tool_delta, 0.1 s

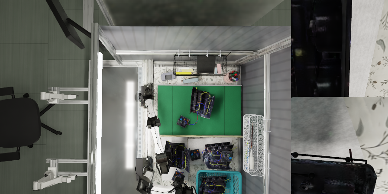R 219 1875 -614, 11 99 -3, -34 1 -94, 27. L 123 1801 -404, 24 96 -14, -97 22 -12, 3. Camera 1993, -2 100 3, 100 2 0

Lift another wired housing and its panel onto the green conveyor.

R500498500500500500473 L496500498500499500497
